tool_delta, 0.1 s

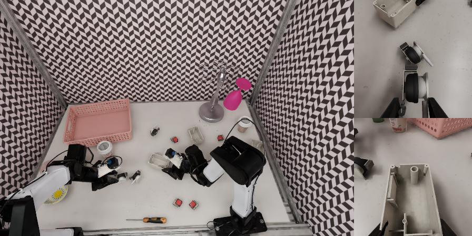R -48 844 431, -82 46 32, 36 0 93, 56. L -262 795 350, 63 74 24, 32 3 -95, 31. Camera 874, 0 76 65, 100 0 0

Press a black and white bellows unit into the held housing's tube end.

R497499500500498501459 L566497474490496510469
